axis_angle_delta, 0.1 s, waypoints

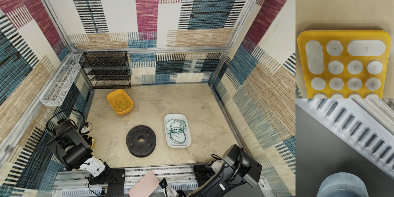R -125 -56 55, 18 9 -98, 62 -78 4, 44. L 185 487 51, -1 0 -100, -15 -99 0, 92. Camera -117 59 869, 63 -1 -78, -4 -100 -2

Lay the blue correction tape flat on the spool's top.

right position: 8.1 6.3 6.4; rotation: -0.20 0.27 0.94 8.9; gripper: 3.3
left position: 0.4 -0.1 -2.6; rotation: 0.69 0.70 -0.17 0.4; gripper: 9.2
